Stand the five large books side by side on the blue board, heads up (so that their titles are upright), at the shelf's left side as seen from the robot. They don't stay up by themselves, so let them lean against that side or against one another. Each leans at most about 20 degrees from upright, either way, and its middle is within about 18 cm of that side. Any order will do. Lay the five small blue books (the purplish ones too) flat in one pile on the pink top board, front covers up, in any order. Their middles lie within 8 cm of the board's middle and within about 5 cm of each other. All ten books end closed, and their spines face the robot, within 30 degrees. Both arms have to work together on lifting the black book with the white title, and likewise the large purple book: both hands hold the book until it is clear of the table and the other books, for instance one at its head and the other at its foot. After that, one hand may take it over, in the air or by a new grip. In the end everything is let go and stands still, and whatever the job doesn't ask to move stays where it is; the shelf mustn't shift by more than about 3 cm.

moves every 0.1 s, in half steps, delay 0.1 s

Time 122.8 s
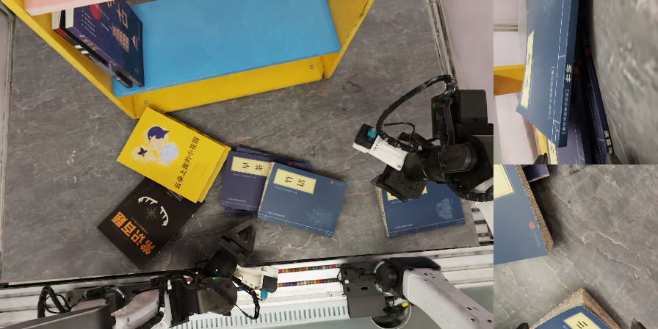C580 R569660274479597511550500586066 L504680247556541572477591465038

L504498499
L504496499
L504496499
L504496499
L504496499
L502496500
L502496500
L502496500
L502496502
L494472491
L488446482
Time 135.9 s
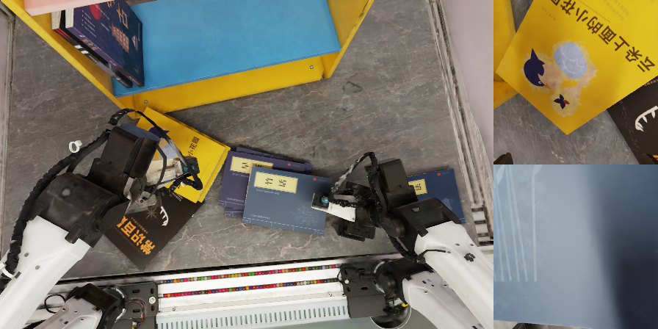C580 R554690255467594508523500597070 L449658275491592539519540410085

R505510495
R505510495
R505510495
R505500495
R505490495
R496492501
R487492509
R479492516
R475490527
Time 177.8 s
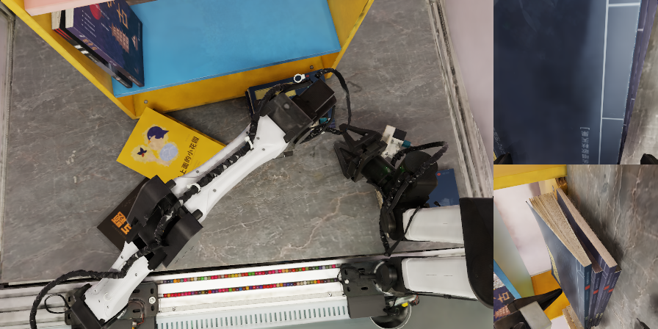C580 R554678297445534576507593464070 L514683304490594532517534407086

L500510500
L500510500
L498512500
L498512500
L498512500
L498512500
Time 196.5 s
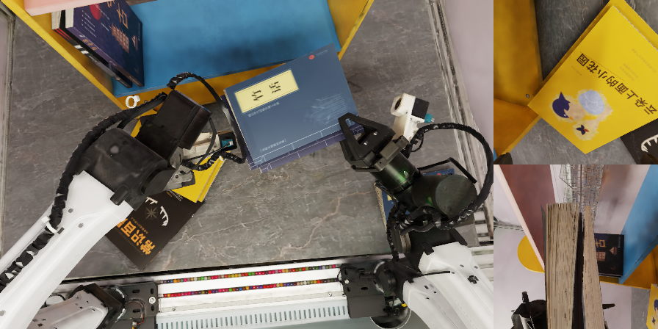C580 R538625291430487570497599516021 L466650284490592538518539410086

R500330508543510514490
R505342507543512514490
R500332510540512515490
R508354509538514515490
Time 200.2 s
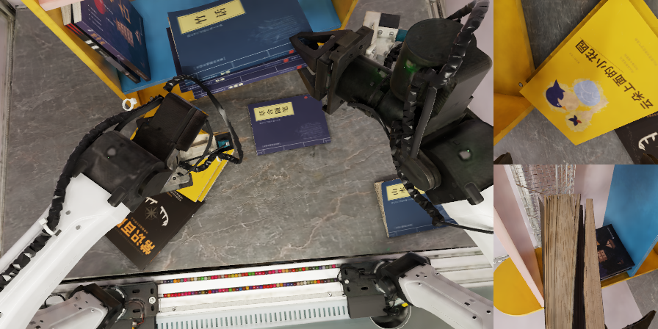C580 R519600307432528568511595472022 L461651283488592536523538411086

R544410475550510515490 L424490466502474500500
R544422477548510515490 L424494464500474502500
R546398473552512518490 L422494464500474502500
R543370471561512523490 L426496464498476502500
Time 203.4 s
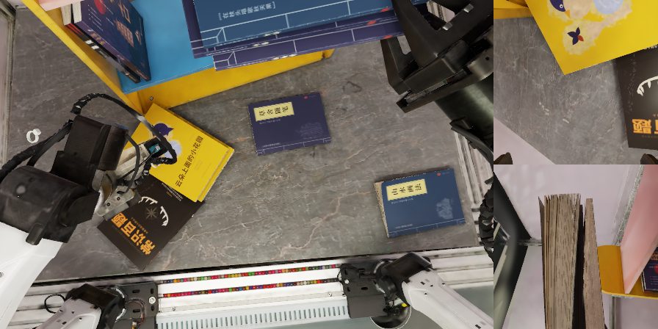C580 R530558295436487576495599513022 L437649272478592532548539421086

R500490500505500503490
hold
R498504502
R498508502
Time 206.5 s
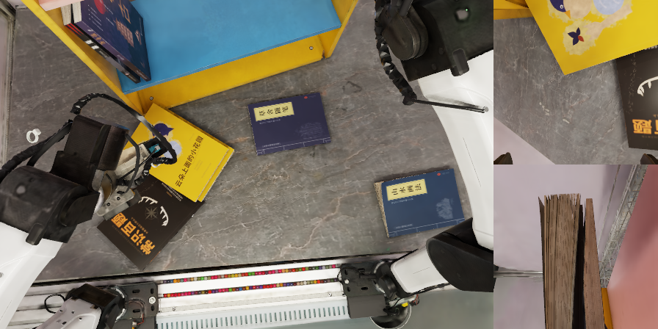C580 R509566342436502577501600499021 L437649272478592532548539421086

R494512522489496496490
R495506515491496498490
R496504513491496498490
R498504511493496497490
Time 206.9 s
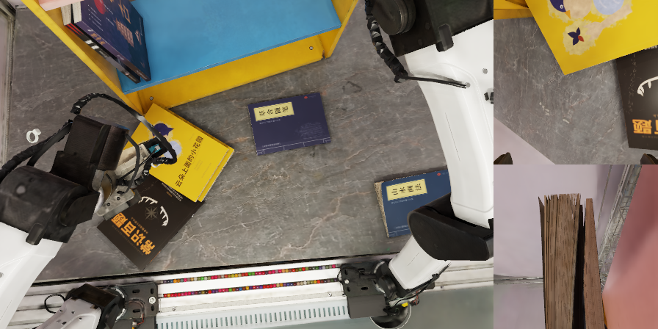C580 R507568348436506577503600495021 L437649272478592532548539421086

R500504508493496497490
R500506508493496497490
R500506510493496497490
R503504506494496499490
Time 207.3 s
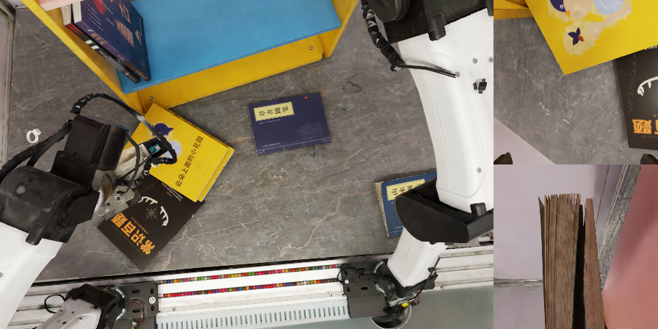C580 R506568350436508576504600493021 L437649272478592532548539421086

R504506501494496499490
R507506495494496499490
R507500495
R505496495
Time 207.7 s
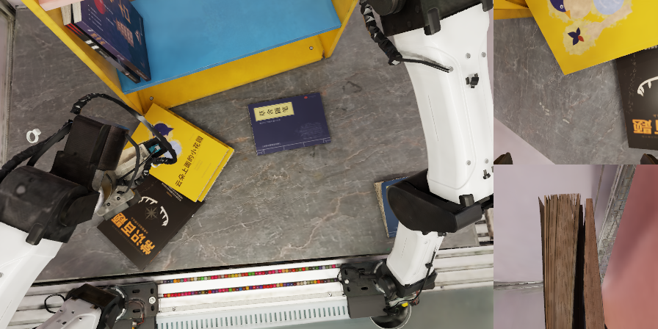C580 R506570351436510576505600491021 L437649272478592532548539421086

R505494495
R505494495
R501498496
hold
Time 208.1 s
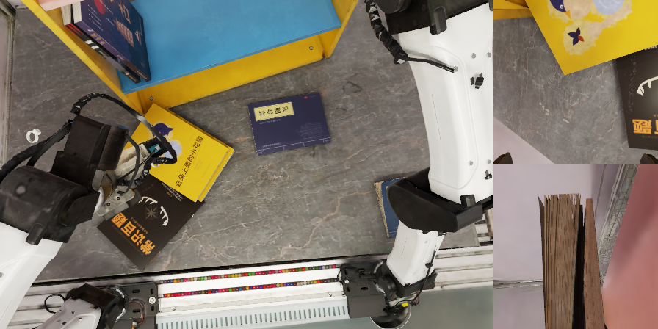C580 R507569351435509576504600491021 L437649272478592532548539421086

hold
hold
hold
hold
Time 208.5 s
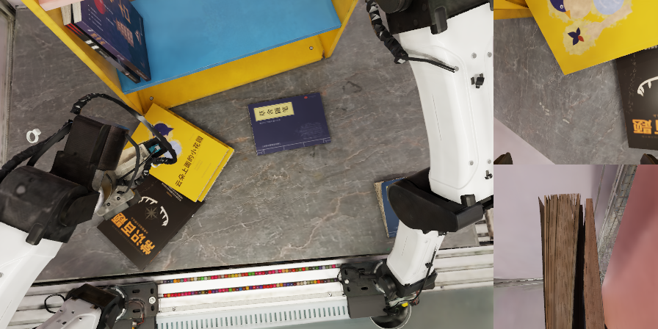C580 R506569351435510575504600491021 L437649272478592532548539421086

R505524507495500497490
R509542515493500495490
R511542514493500495490
R513520506497502496490
R511488496504500499490
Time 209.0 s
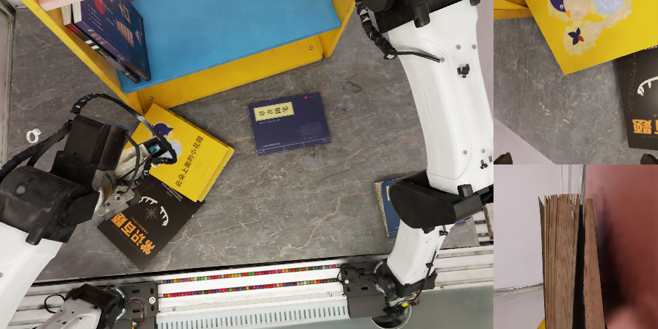C580 R507581354435518573507598482021 L437649272478592532548539421086

R509494494504502497490
R507500495501502496490
R507506495
R507510497
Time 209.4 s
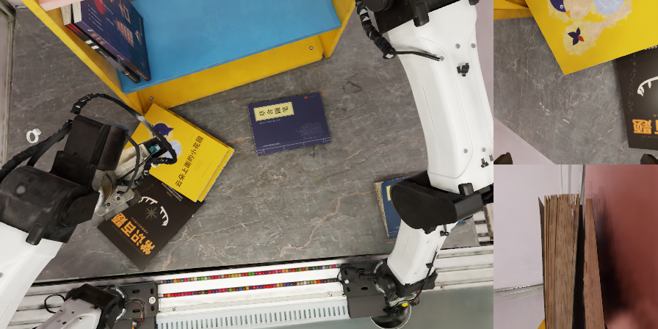C580 R506581355435518573507598482021 L437649272478592532548539421086

R507514497499502494490
R507518497497502494490
R507524497495502493490
R507526497495502493490
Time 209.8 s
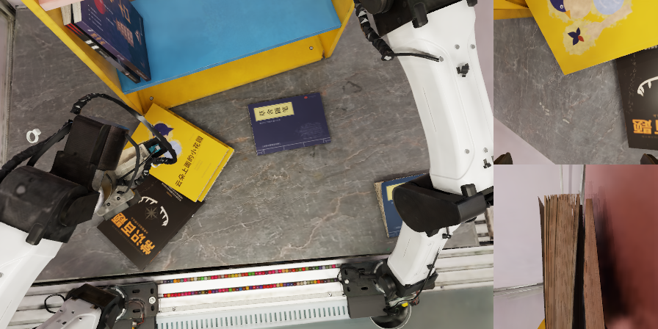C580 R506581355434517574507598483021 L437649272478592532548539421086

R507524497495502493490
R507524497495502493490
R507524497495502493490
R507524497495502493490
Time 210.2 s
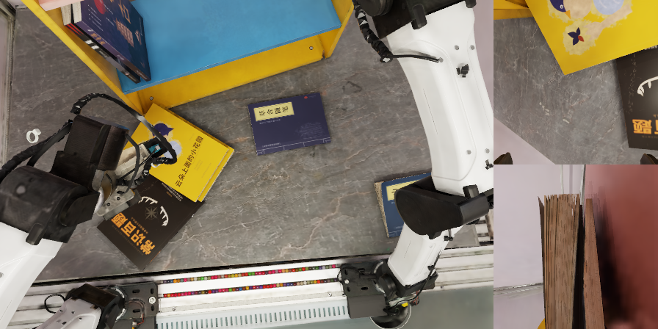C580 R506581355434516574506599484021 L437649272478592532548539421086

R507524497493502493490
R507522497492502491490
R506522497492502491490
R505522495493502493490
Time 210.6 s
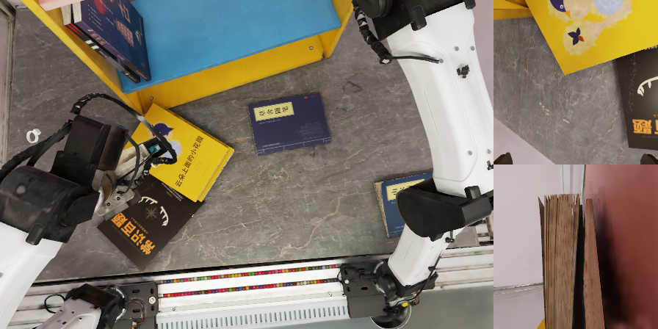C580 R507581354434516574506599484021 L437649272478592532548539421086

R505522495493500493490
R504522497493500493490
R500524502493500495490
R499524504493500495490
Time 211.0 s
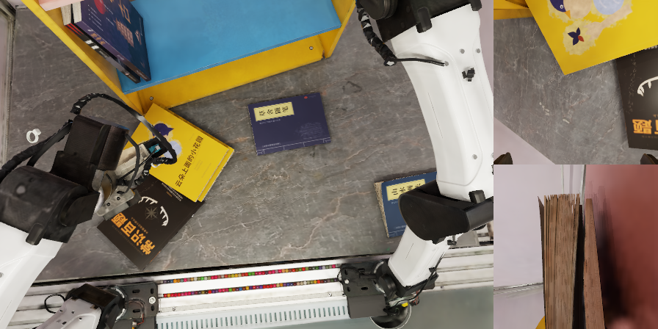C580 R507581353435517574507598484021 L437649272478592532548539421086

R499524504493500495490
R499522504493500495490
R499522504493500495490
R499522504493500497490
R497524507
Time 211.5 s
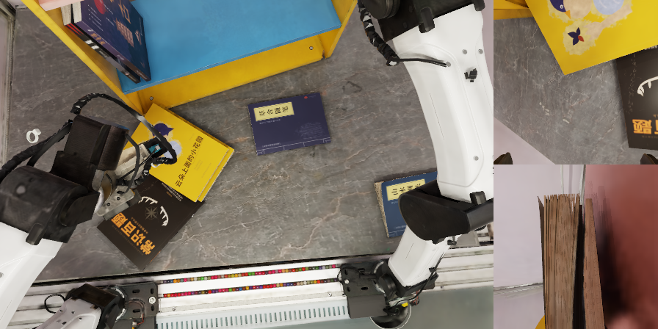C580 R508581353435518574508598484021 L437649272478592532548539421086

R495524507
R497524507
R496518509495500497514
R496512509493500497511
R496506509493500497519
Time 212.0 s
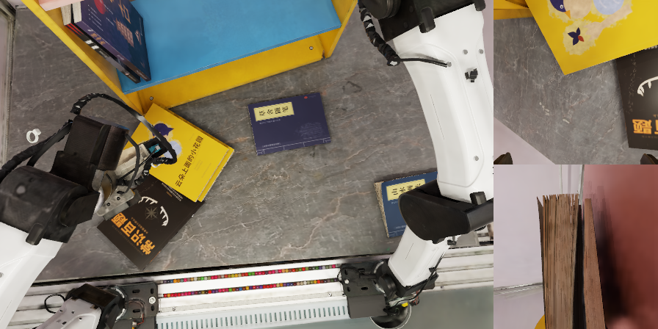C580 R508582353435520574510598482027 L437649272478592532548539421086

R494490511498500502510
R505496485501502506506
R514506457503502507500
R524512432502502510500
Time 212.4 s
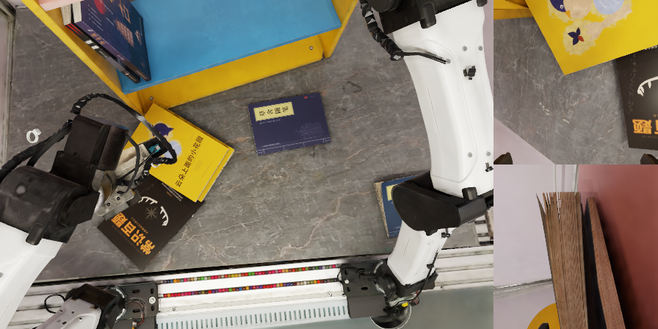C580 R508582352435521573513598484040 L437649272478592532548539421086

R526516422496502511500
R519520431494504511500
R500500500500500500500
R500500500
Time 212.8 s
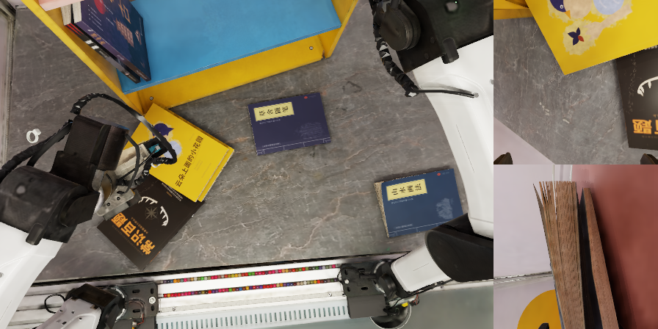C580 R512583342435520573515598486040 L437649272478592532548539421086

R490502524
R491502514
R492502510
R492502510
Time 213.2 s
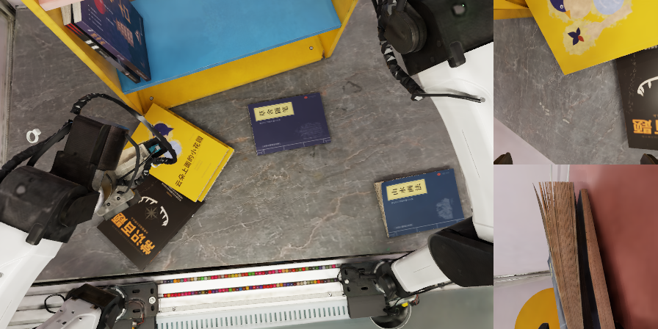C580 R512583342435523573517597485041 L437649272478592532548539421086

R496500503
R499498496
R502500491
R505502485
R506508480
R510514478
R511520473
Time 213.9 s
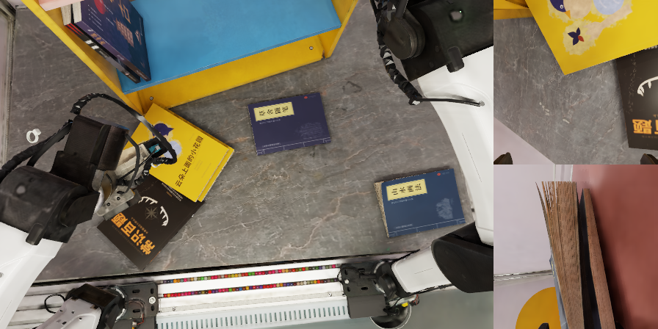C580 R513583341435520573516598488041 L437649272478592532548539421086

R513526471492500502500
R521528459490500500500
R525530450490500500500
R522516457494500503500
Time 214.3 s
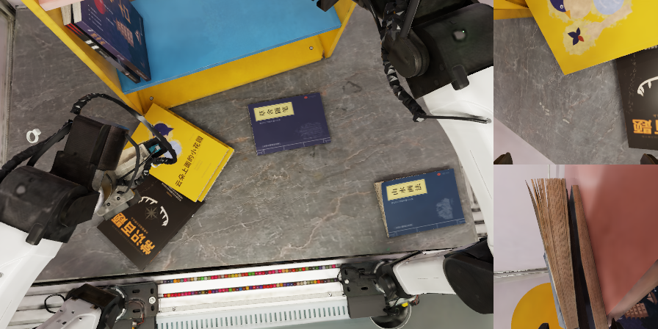C580 R515586338435522573517598486041 L437649272478592532548539421086

R522488455
R519484464501500506500
R516456466510500510500
R516456466510500508500
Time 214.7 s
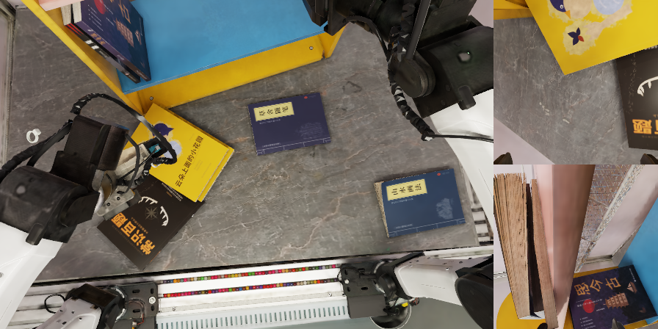C580 R518592332436529572520596479042 L437649272478592532548539421086

R514450469512500510500
R511432471519500513500
R510422469521500514500
R510416469523500516500
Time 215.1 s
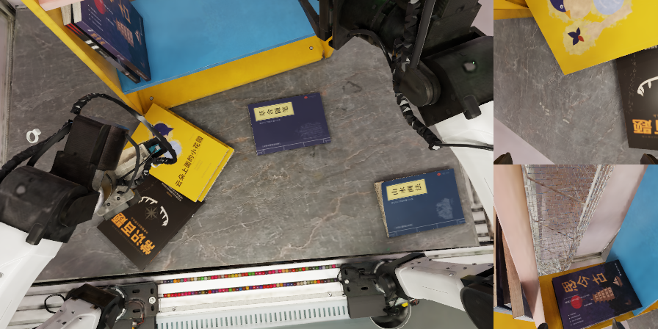C580 R520596329437534570522594474042 L437649272478592532548539421086

R509418474523500516500
R506422480523500516500
R504426487523500514500
R502426489523500514500
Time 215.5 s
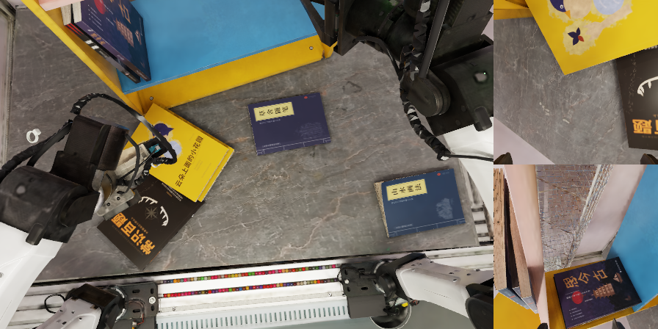C580 R521595327437533570521594475042 L437649272478592532548539421086

R502426489523500514500
R502426491523500514500
R500430492521500514500
R500438498519500513500
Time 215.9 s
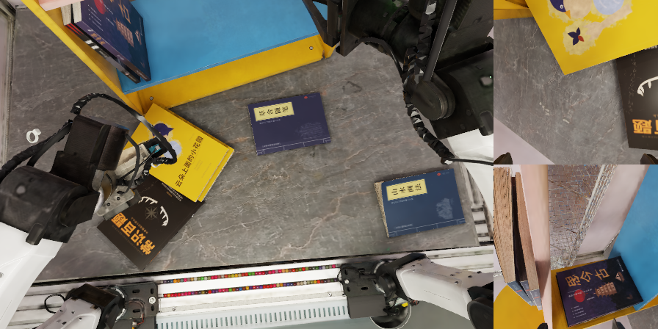C580 R521591325437530571520595477042 L437649272478592532548539421086

R496454503516500511500
R495470507512500508500
R495482507509498504500
R497490505
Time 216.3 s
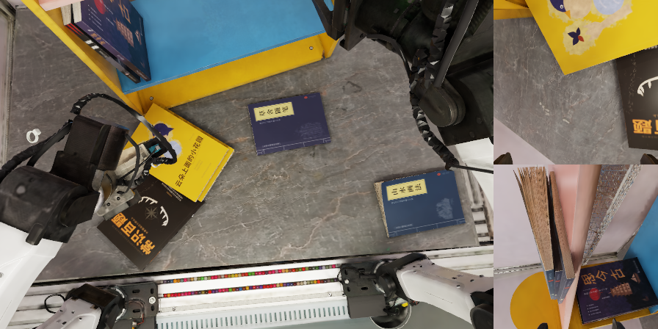C580 R521587326436524573516597483042 L437649272478592532548539421086

hold
hold
R500506502
R500506502
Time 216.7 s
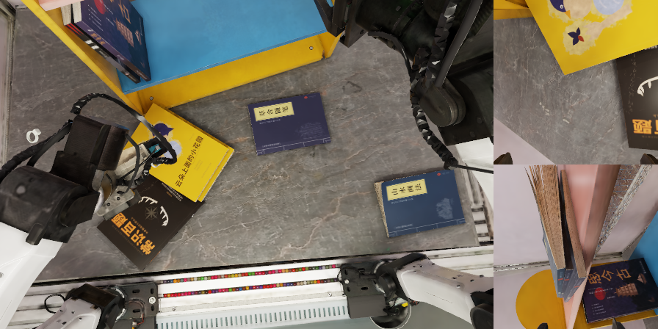C580 R521585326435521573515598485042 L437649272478592532548539421086

R500506502
R500506502
R500506502
R498506502
R498506502
R498506502
R505534507500504500500
R513562514500508502500
R520582517500512502500
R528566517507514505500
R530538517516516509500
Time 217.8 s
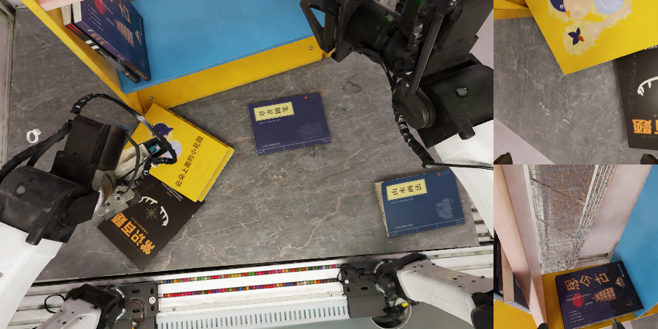C580 R522601328437528572518596479042 L437649272478592532548539421086

R530524517521518512500
R530524519523520512506
R530530521521520512506
R533532522521522512500
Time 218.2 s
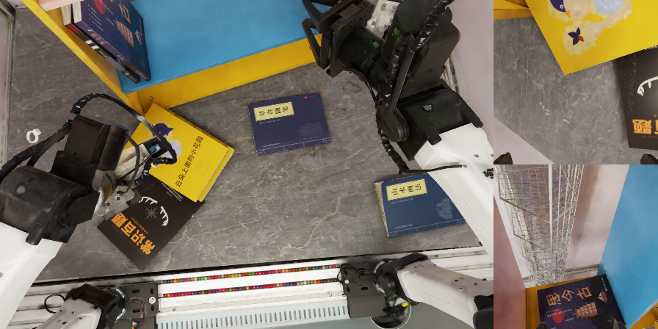C580 R526617330442525577515597480047 L437649272478592532548539421086

R533534524521522512500
R531540524519522513500
R532550526516522511500
R534558526514522511506
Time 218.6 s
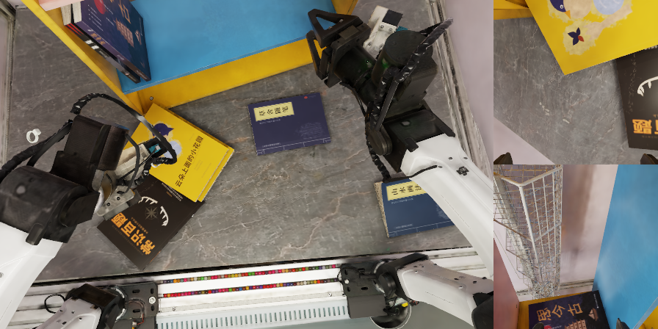C580 R530628332448520583511598484047 L437649272478592532548539421086

R536558526514524511506
R533546522516522511500
R533544522516522511500
R534540520518522511500
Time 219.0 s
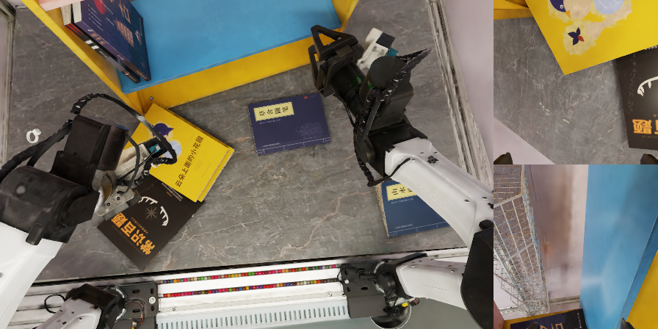C580 R534642335455517587508599485052 L437649272478592532548539421086

R530524517516518509500
R527524515514518509500
R525514513514516508500
R525520513512516508500
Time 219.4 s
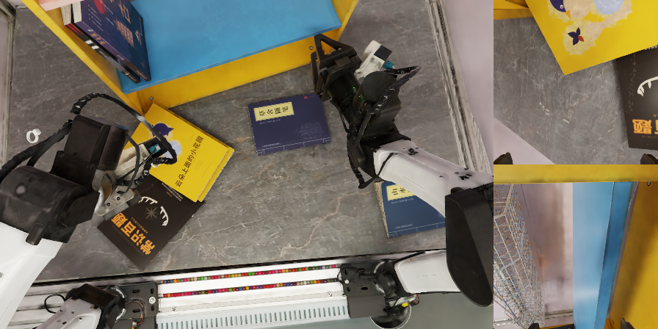C580 R537649336460513591506599489052 L437649272478592532548539421086

R522518510507512507500
R520514508507512507500
R518510507507510507500
R515512505507510505500
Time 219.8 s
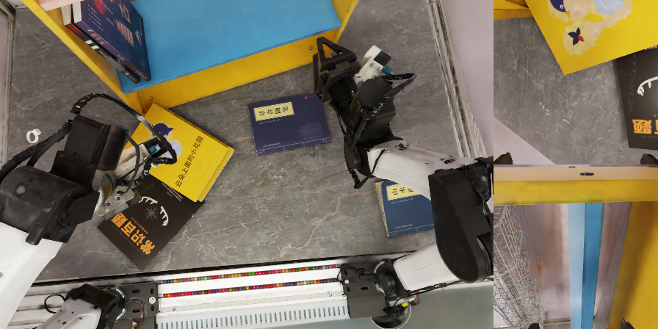C580 R539653338463510592505599491052 L437649272478592532548539421086

R515516505505510503500
R515514505503508504500
R515512505503508504500
R515514503503508504500
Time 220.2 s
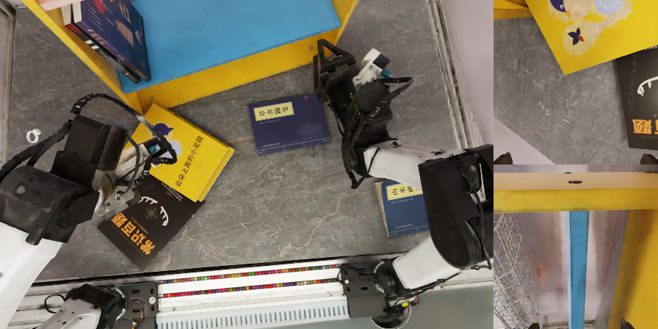C580 R540656338465509593504600492052 L437649272478592532548539421086

R513512502503508504500
R510510500501506504500
R510504500501506504500
R511500502501506504500
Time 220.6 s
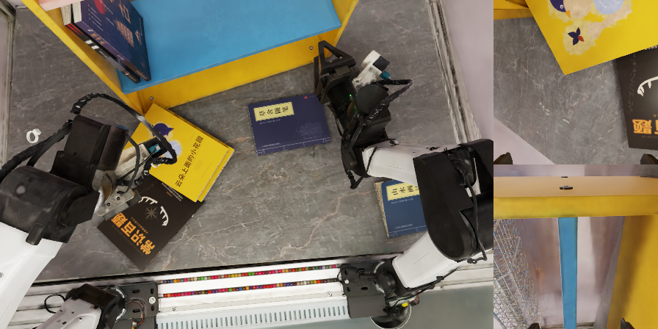C580 R540657338465508593504600493052 L437649272478592532548539421086

R508502500501506504500
R508504500499506504500
R508504500
R504504501
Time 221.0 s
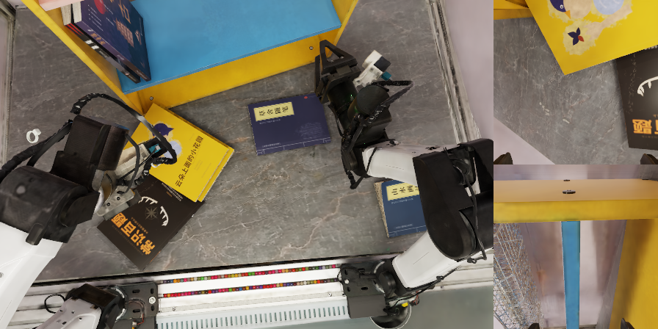C580 R541657339467507594503600493052 L437649272478592532548539421086

hold
hold
hold
hold
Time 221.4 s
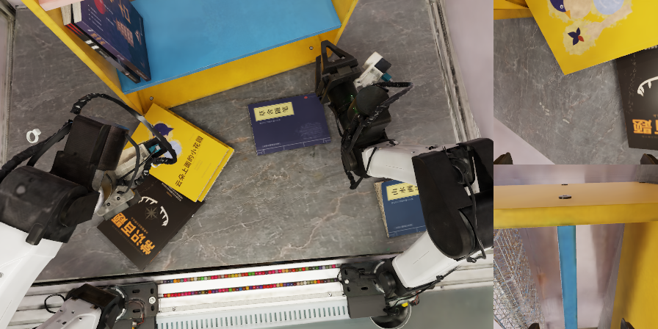C580 R542657339468508594502600492052 L437649272478592532548539421086

hold
R489500529
R480498557
R480494557
R479490561502500498489
R477494559498500498489
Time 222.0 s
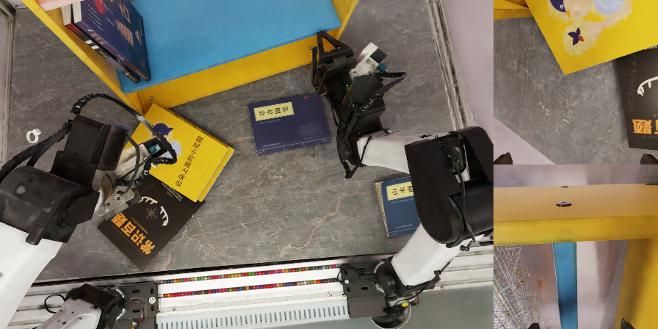C580 R540657346468506595501600494048 L437649272478592532548539421086

R481500550498500498460
R488504531495498497460
R494506511495498497476
R495508507493498497488
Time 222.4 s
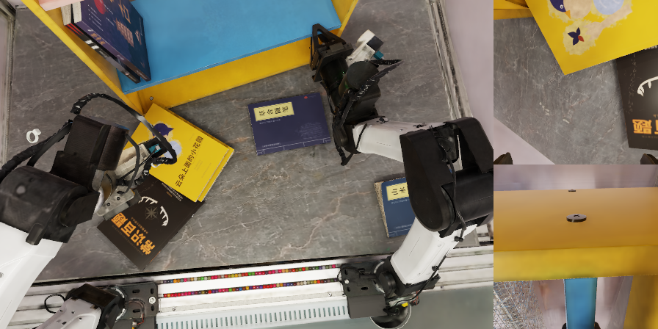C580 R538656351468505595501600496013 L437649272478592532548539421086

R491508506493498497488
R491508506493498497488
R493508503493500497490
R494508499493500497490
R495508493493502497490
R493508485493504497490
R493508477493506497490
R492508469493508497490
R492508461494510499490
R491508455491510498490
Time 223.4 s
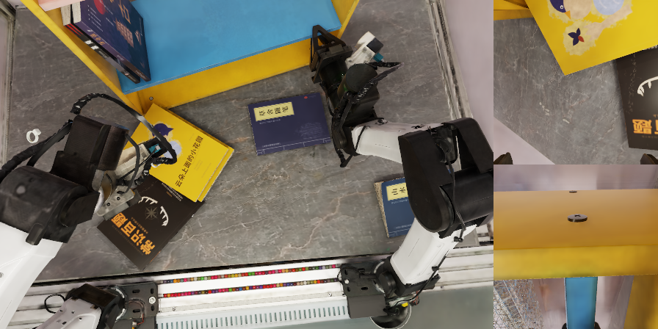C580 R538656349471504596501600497013 L437649272478592532548539421086

R489508455491510498490
R488508458491508498490
R487508466491506498490
R488506468491504498490
